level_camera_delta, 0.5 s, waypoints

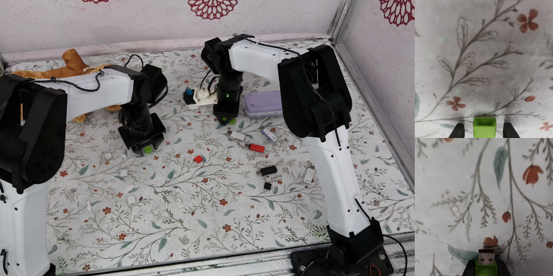R 50 677 548, -5 100 1, 12 -1 99, 18. L -158 675 443, 1 100 1, 87 -1 50, 37. Camera 691, 0 82 58, 100 0 0

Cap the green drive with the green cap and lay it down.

R498500502500500501519 L500500500500500500501
